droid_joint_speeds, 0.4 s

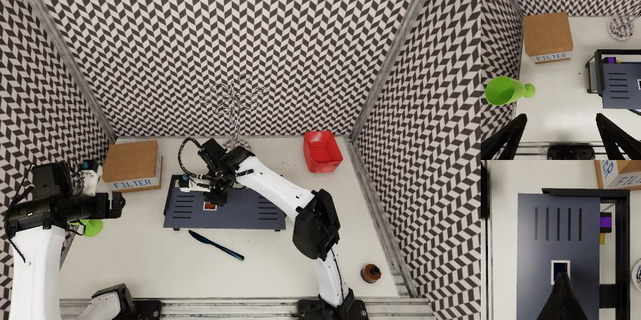R joints 46 118 113 -64 -16 -41, 299 71 173, 2 44 -90, 100 0 2, 0. L joints 16 57 70 -69 9 14, 237 346 265, 58 0 -82, 0 -100 0, 96. Camera -119 -37 889, 63 0 -78, 0 -100 -1

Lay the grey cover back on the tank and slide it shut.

[-0.01, 0.00, 0.01, -0.01, 0.00, -0.01, 1.00, 0.00, 0.00, 0.00, 0.00, 0.00, 0.00, 0.00]
